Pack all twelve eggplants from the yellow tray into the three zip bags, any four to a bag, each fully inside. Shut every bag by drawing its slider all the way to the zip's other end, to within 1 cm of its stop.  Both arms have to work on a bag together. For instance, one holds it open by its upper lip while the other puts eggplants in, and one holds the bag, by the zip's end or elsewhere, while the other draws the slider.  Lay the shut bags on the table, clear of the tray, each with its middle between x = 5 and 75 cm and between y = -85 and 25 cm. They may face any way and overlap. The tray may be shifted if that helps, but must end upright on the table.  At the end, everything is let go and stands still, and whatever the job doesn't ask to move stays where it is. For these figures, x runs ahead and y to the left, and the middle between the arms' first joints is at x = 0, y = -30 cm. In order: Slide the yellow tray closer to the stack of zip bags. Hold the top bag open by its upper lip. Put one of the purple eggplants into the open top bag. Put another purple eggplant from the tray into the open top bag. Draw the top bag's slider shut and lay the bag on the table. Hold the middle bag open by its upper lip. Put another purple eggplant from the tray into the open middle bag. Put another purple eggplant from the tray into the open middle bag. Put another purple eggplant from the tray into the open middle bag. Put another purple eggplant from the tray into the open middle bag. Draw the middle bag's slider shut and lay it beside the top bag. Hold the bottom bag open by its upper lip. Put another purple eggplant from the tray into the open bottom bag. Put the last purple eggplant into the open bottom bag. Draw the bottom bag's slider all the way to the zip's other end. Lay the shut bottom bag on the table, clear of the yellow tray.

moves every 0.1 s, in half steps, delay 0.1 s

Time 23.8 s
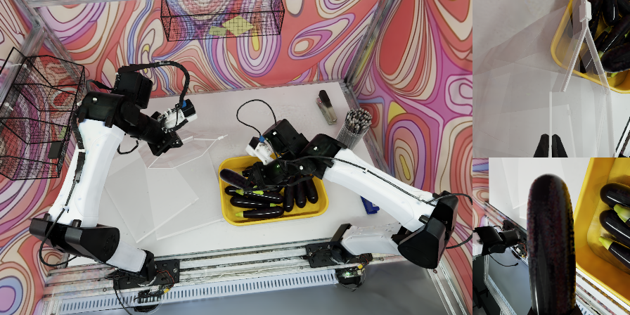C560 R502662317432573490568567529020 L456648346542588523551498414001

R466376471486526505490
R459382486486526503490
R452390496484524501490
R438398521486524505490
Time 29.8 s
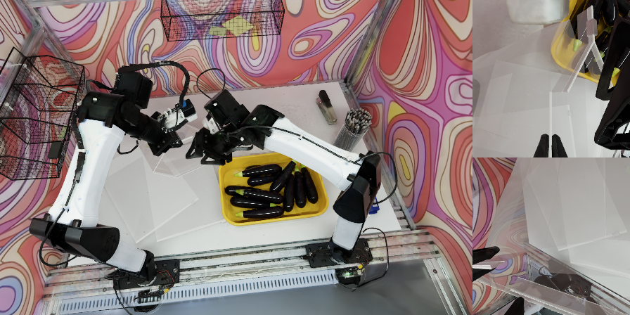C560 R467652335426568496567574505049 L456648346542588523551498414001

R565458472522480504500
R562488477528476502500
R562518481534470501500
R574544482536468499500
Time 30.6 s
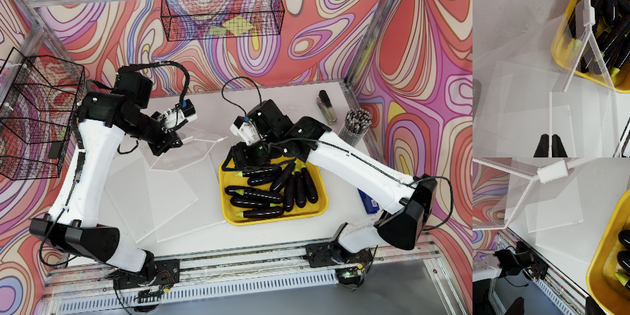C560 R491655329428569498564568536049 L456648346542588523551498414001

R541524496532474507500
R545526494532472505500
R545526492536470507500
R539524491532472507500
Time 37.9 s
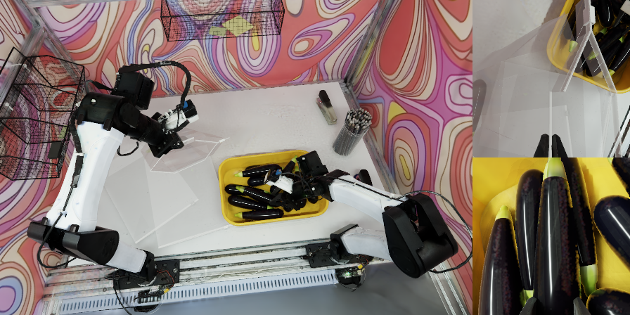C560 R524707326428570501523522595030 L458646344542588523551498414001

R500498500500498500492
hold
hold
hold
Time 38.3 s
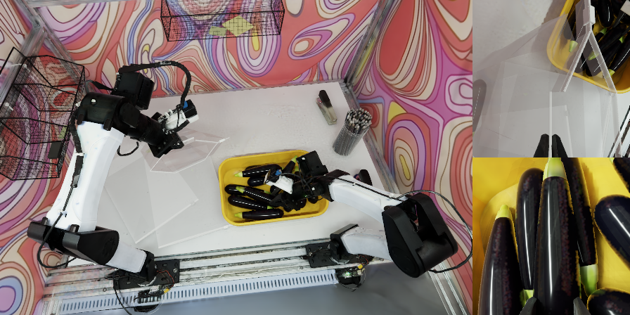C560 R524707326429570501522522595030 L458646344542588523551498414001

R500496500
R505476490492504499490
R510458479482506494490
R508422475474516496490
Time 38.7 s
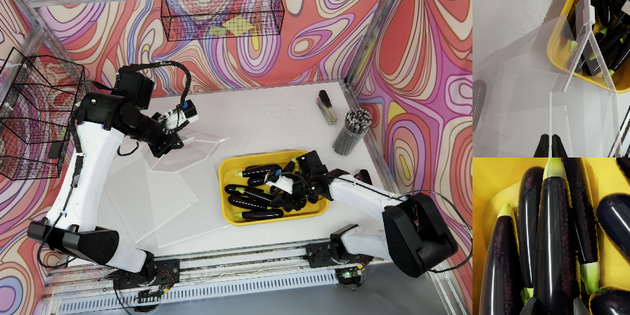C560 R525706325429571499522523595030 L458646344542588523551498414001

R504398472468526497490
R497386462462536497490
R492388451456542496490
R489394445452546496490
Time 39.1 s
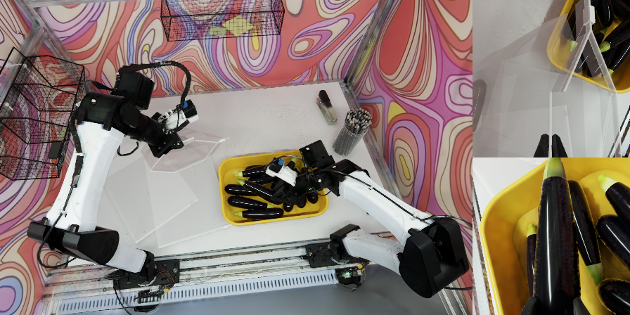C560 R524688323428570499530532590025 L458646344542588523551498414001

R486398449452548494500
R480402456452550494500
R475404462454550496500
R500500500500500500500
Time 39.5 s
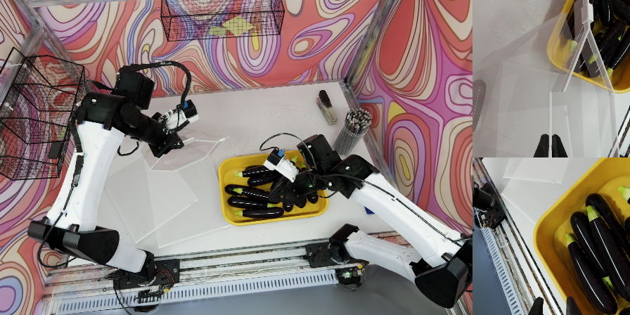C560 R519670315428569497544549576020 L458646344542588523551498414001

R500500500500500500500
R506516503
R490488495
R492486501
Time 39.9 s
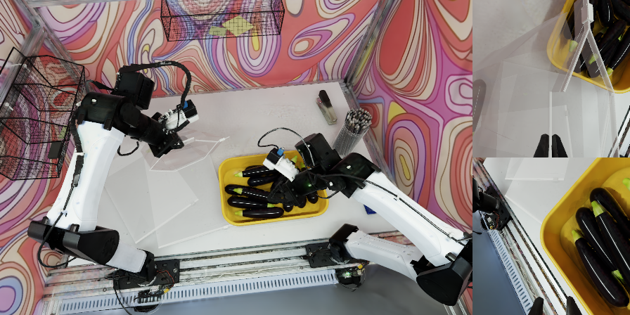C560 R519669313429570495546551573020 L458646344542588523551498414001

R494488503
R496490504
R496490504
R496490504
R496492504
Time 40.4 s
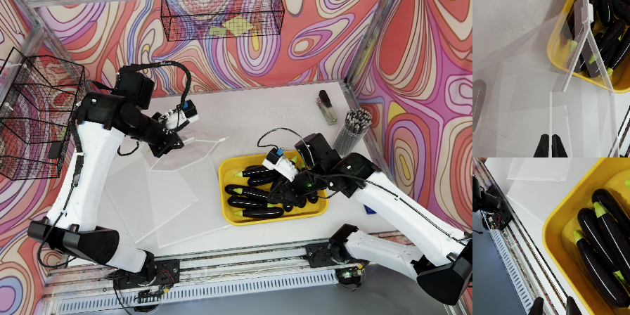C560 R518668313429570495545551573020 L458646344542588523551498414001

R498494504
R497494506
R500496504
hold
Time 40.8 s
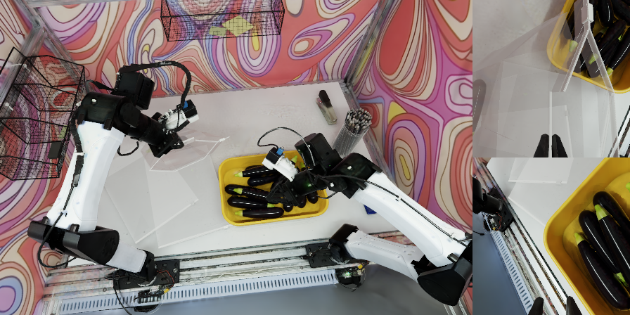C560 R518668313428569496545551573020 L458646344542588523551498414001

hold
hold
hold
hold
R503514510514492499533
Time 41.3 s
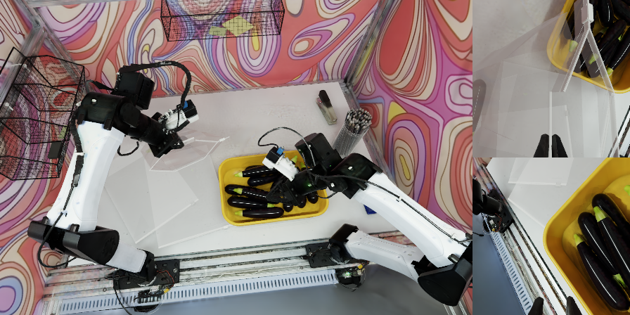C560 R518667314428569497545550574020 L458646344542588523551498414001

R506528519528482500533
R513550529538474497517
R521570532543470494500
R525580534543470492500
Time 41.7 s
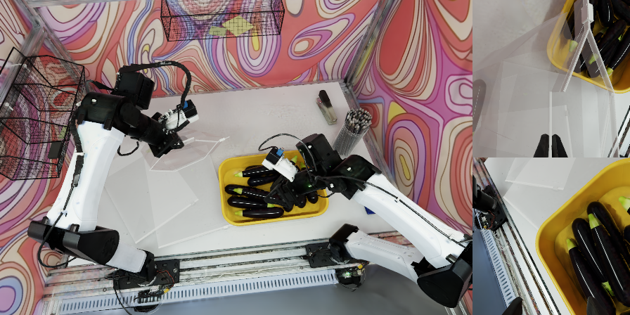C560 R519670316428569500540541582051 L458646344542588523551498414001

R527582534545468492500
R527582534545468492500
R527582536545468492500
R523580536543470492500
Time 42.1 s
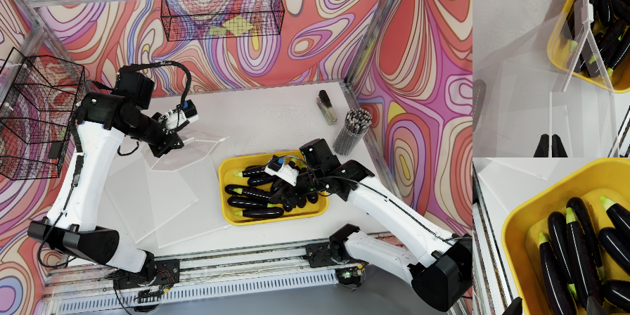C560 R523682322430571506530522593051 L458646344542588523551498414001

R519580536541474492500
R508576529533478493500
R498574524527484494500
R487568515516488495500
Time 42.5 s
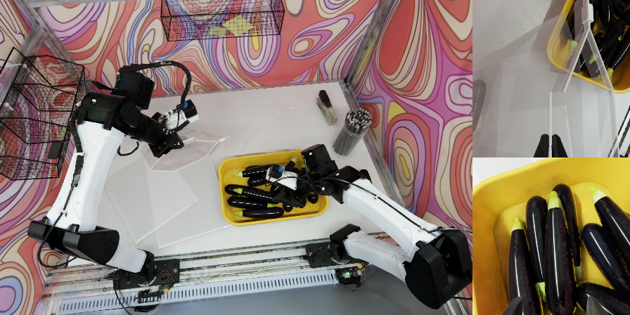C560 R525693327431572511521505598051 L458646344542588523551498414001

R483562509508494497500
R480552502504496498500
R488538499
R492534495
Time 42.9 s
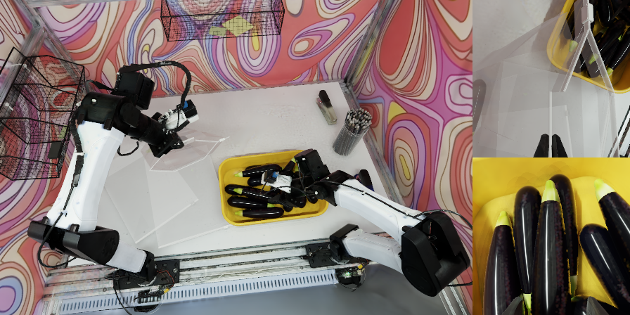C560 R523700329432572513517498599051 L458646344542588523551498414001

R495534493494500497500
R495540488492500495500
R497542486490500495500
R499540484490500495500
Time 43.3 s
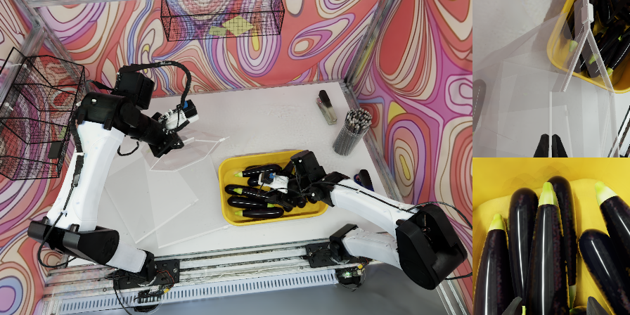C560 R521702330431571514516497599051 L458646344542588523551498414001

R501540484490500495500
R501540484490500495500
R504536482490500495500
R505530484492500497500
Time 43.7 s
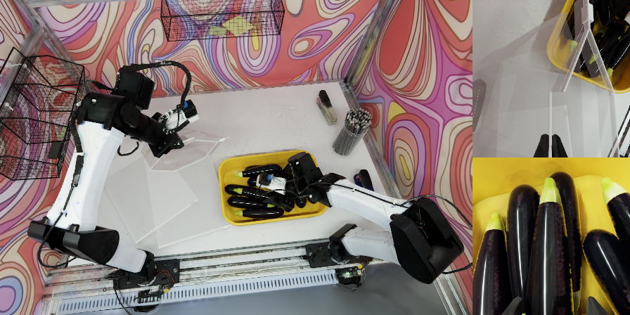C560 R519705330432572513516498599051 L458646344542588523551498414001

R507526485492500497500
R508526483492500495500
R508524483490500495500
R510526483490500495500
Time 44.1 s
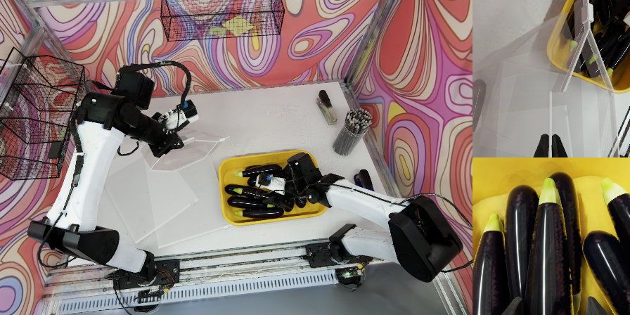C560 R519705330431572513516497599051 L458646344542588523551498414001

R509522485490500495500
R505514488494500497500
R503506494
R503504494
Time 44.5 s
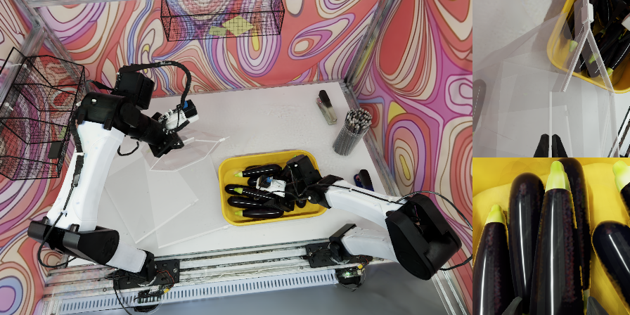C560 R520708328433573511516500599051 L458646344542588523551498414001

R500500496
hold
hold
R500500498498500500470
R500500498498500500470
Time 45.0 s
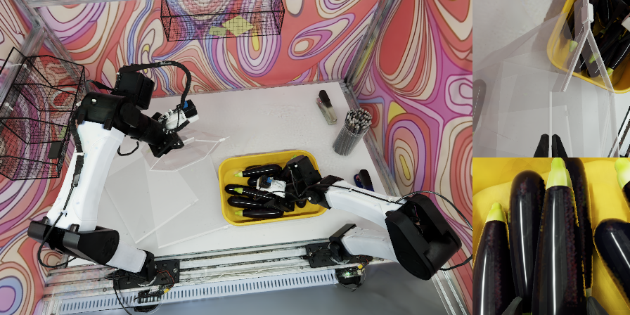C560 R520708328433573511517500599045 L458646344542588523551498414001

R500500498500500500484
R500498498500500500490
R498498500500498500490
R498496502500500500490
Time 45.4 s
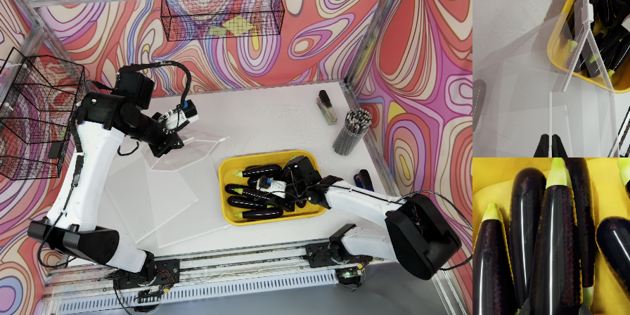C560 R520709328433574510517501599032 L458646344542588523551498414001

R498496502
R498496502
R498496504
R498496504
R505480494494502497490
R512462483486504495490
R508430481480512496490
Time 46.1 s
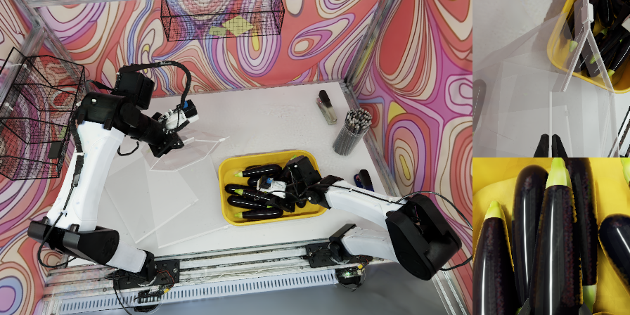C560 R521708327434575509517503599032 L458646344542588523551498414001

R504408480476522500490
R498402474468530503490
R497404468462538503490
R491410461458542502490
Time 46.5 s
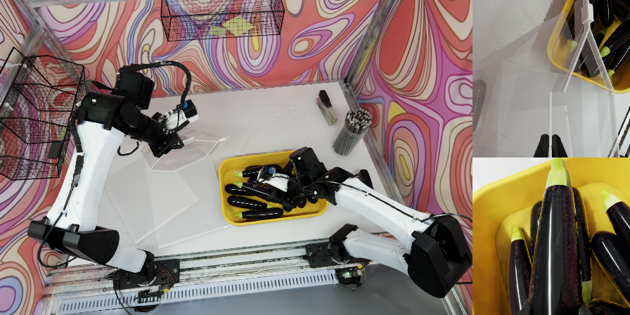C560 R519692325432573509525512596032 L458646344542588523551498414001

R487410461458544502490
R483410464460546502490
R479410470460548502490
R474410474462546503490
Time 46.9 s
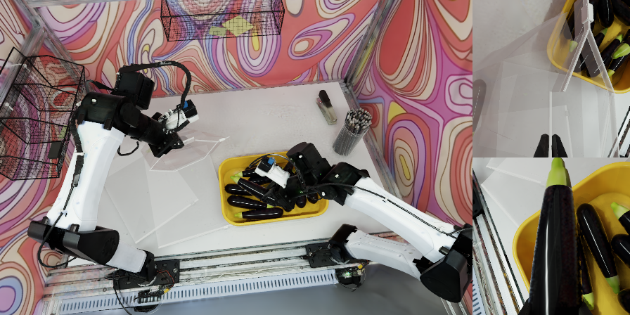C560 R515676317431572506539530587032 L458646344542588523551498414001

R472412477462546503490
R467416483462546501490
R463422485460546500490
R459426488460546498490
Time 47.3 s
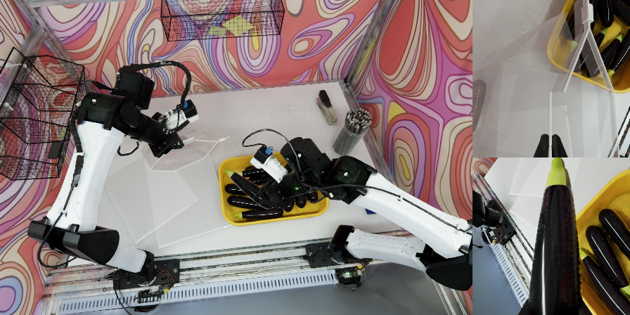C560 R509660311429571504551547572032 L458646344542588523551498414001

R459424492460546500490
R454426496462546499490
R452426500462546499490
R450432502462546499490
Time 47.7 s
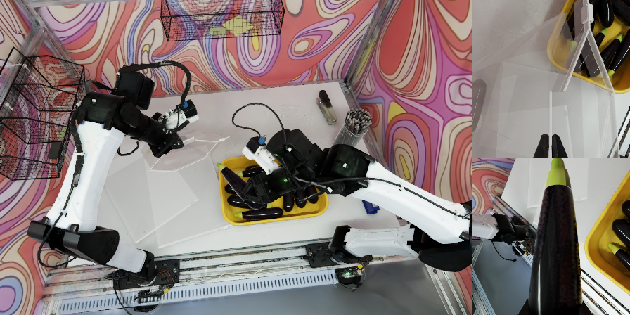C560 R500647307429571502561560551032 L458646344542588523551498414001

R449436506462546499490
R445440509464544497490
R441440513464542497490
R434450520468540501490
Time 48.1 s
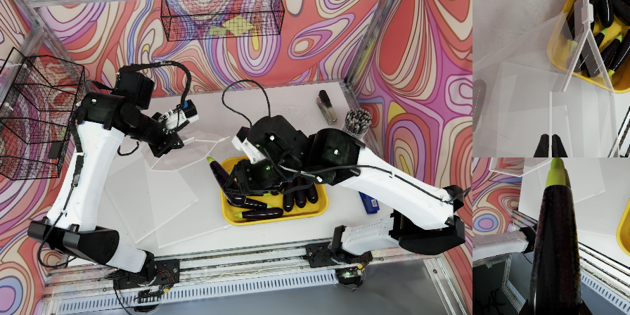C560 R490634306429570501568568527032 L458646344542588523551498414001

R432460524470538501490
R448478524478530502490
R445502531484524505490
R442526539488522505490
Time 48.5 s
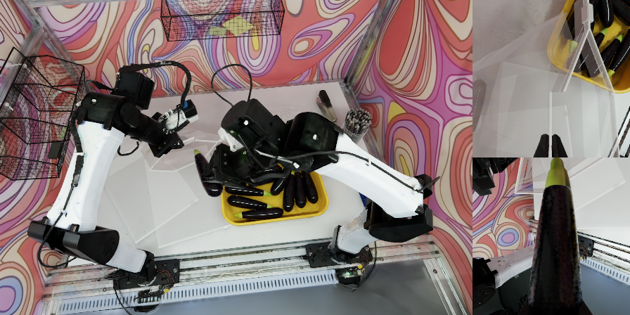C560 R480627308428569500569572506032 L458646344542588523551498414001

R451522538493516505490
R454546544500510504490
R462562547504506504490
R464572547506504505490
